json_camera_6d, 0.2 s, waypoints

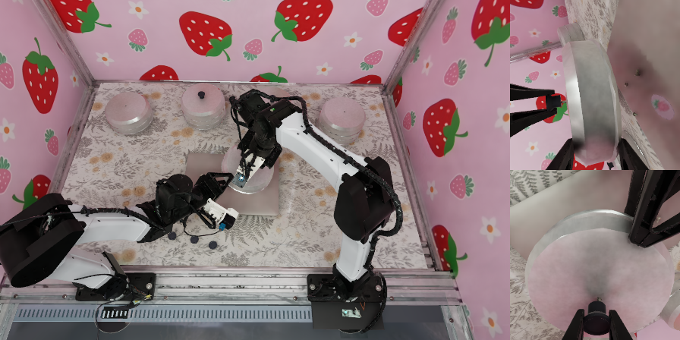R -5 -26 865, -22 34 91, -85 -53 -1, 23. L -82 30 872, 67 -40 63, -43 48 76, 41. Camera 891, 2 -50 -87
{"right": {"position": [-0.005, -0.026, 0.865], "rotation": [-0.482, 0.777, -0.405, -0.848, -0.529, -0.006], "gripper": 0.023}, "left": {"position": [-0.082, 0.030, 0.872], "rotation": [0.607, 0.780, -0.150, -0.433, 0.484, 0.761], "gripper": 0.041}}

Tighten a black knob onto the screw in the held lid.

{"right": {"position": [-0.005, -0.026, 0.865], "rotation": [-0.481, 0.777, -0.405, -0.849, -0.529, -0.007], "gripper": 0.016}, "left": {"position": [-0.081, 0.028, 0.871], "rotation": [0.608, 0.779, -0.152, -0.425, 0.481, 0.767], "gripper": 0.030}}
